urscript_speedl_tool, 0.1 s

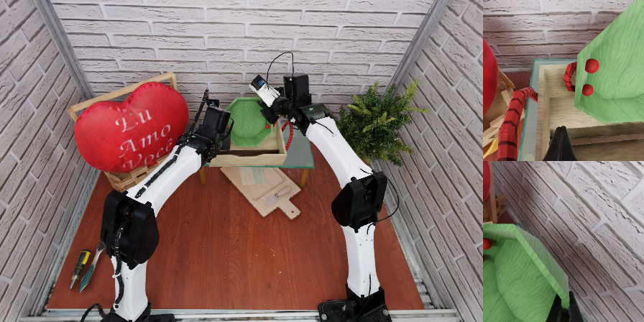R 88 575 730, -50 44 74, 61 -43 67, 6. L -61 642 637, 2 59 81, 100 -1 -2, 0. Camera 883, 3 77 63, 100 -4 0

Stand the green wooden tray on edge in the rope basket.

speedl(in_tool([-0.013, -0.003, 0.038, 0.14, -0.06, 0.05]), a=5) # right
rq_move(255) # right
speedl(in_tool([0.000, 0.000, 0.000, 0.00, 0.00, 0.00]), a=5) # left
rq_move(255) # left
